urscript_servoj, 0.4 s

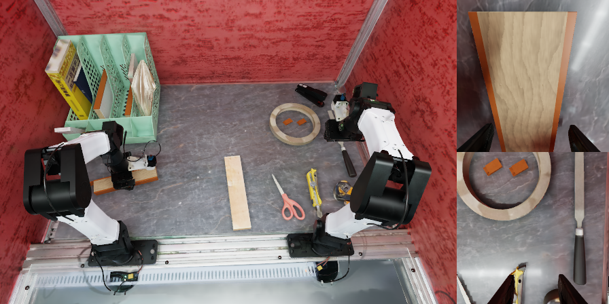R joints -17 85 68 -52 -7 -15, 325 -386 153, 37 -1 -93, -1 -100 0, 40. L joints 6 93 50 -46 1 80, 255 329 26, 1 0 -100, -97 -26 -1, 73. Camera -164 -1 848, 53 -3 -85, -4 -100 1
servoj([-0.2943, 1.4893, 1.1823, -0.9012, -0.1207, -0.2582]) # right
rq_move(142) # right
servoj([0.1066, 1.6291, 0.8648, -0.7943, 0.0093, 1.4033]) # left
rq_move(47) # left

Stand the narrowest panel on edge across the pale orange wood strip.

servoj([0.1068, 1.6588, 0.8612, -0.7717, 0.0091, 1.4031]) # left
